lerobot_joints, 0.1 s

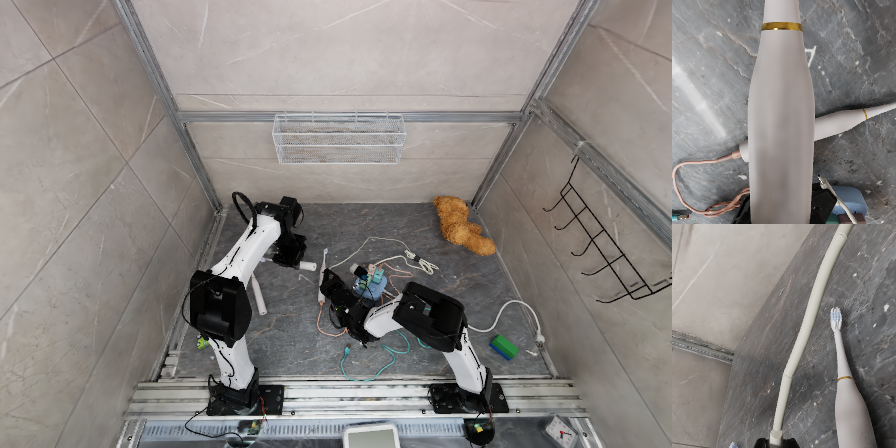R joints 60 124 54 58 40 72, 350 84 82, 93 33 -16, 1 -46 -89, 9. L joints -15 104 96 -77 9 -85, 341 179 158, 4 -17 -98, 93 -35 10, 24. Camera -121 67 886, 65 -1 -76, -1 -100 1
{"right_j1.pos": 59.6, "right_j2.pos": 124.1, "right_j3.pos": 54.1, "right_j4.pos": 57.9, "right_j5.pos": 39.6, "right_j6.pos": 72.0, "right_grip.pos": 10, "left_j1.pos": -15.4, "left_j2.pos": 104.4, "left_j3.pos": 96.2, "left_j4.pos": -76.5, "left_j5.pos": 8.8, "left_j6.pos": -84.9, "left_grip.pos": 25}

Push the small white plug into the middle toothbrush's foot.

{"right_j1.pos": 60.6, "right_j2.pos": 126.3, "right_j3.pos": 55.0, "right_j4.pos": 63.7, "right_j5.pos": 46.1, "right_j6.pos": 74.4, "right_grip.pos": 0, "left_j1.pos": -15.4, "left_j2.pos": 104.4, "left_j3.pos": 96.2, "left_j4.pos": -76.5, "left_j5.pos": 8.8, "left_j6.pos": -84.9, "left_grip.pos": 0}
